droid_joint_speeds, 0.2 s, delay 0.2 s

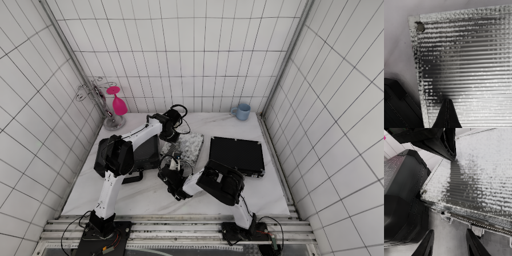R joints 62 115 50 32 40 47, 308 47 57, 87 25 -43, 10 -93 -35, 40. L joints -32 133 117 -59 -5 -9, 450 50 80, 28 -6 -96, -38 -93 -5, 0. Camera -149 -82 881, 66 2 -76, 1 -100 -1

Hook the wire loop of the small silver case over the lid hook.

[0.00, 0.00, -0.01, -0.01, -0.01, 0.01, 0.57, 0.02, 0.02, 0.04, -0.03, 0.02, 0.01, 1.00]
